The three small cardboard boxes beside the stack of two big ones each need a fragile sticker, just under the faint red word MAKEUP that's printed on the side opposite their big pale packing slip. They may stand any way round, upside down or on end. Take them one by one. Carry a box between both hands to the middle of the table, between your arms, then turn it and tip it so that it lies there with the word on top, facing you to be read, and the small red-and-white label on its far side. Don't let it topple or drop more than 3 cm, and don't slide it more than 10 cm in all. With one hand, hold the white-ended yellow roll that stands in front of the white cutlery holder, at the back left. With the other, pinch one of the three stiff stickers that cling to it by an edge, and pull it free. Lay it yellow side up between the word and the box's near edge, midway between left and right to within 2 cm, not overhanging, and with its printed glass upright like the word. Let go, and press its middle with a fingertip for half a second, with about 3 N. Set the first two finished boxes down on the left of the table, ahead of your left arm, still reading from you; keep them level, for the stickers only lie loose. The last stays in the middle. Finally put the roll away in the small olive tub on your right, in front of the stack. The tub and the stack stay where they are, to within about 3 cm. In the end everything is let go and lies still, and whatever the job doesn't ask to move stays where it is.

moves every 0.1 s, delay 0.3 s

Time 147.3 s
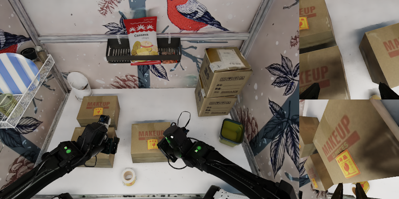C550 R511685335454576546561564454009 L449674344516568571598498480082

R481511511490499498500 L457455554515487493500
R483515511490499498500 L462460546514490494500
R487514510491500499500 L470464539512492495500
R491506506494500501500 L487473524509498496500
R493499504497500502500 L499481514507501497500
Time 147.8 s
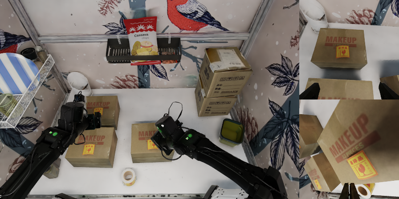C550 R505685340457581539564558450000 L427660364498556583599493508082

R494496501 L507486507505504498500
R495496500 L508488505504504498500
R496497500 L507489505504504498500
R496497500 L507489504504503498500
R497498500 L505490504503503498500
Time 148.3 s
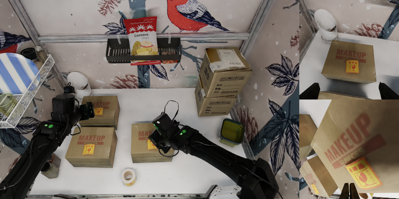C550 R503687342457582537564557448000 L422656369495552585599491512082

L504492503502502499500
R501503498 L502495502
R502503497
R502502498 L500503500
R501502499 L500503500
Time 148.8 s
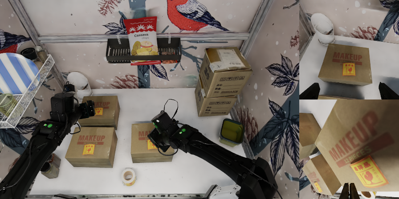C550 R502686342455582537563558448000 L424653371498549587599488509082

L499502499
hold
hold
hold
hold
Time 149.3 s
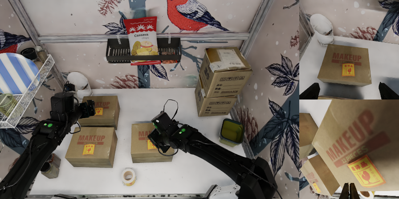C550 R502687342456583536563556447000 L424653371499550587599488508082

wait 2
R500505502
R500510505501500501500
R501517503
R503523501500500500500
R505527496498499497500
R506525494497499496500
R507523494496499496500
R509523492496499495500
R507517494497499496500
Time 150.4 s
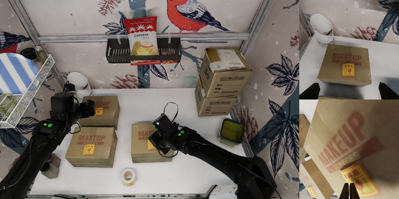C550 R504693342458584534564554446000 L424653371499550587599488508082

R507516494497499496500
R507516494497499496500
R507516494497499496500
R507516494497499496500
R507516494497499496500
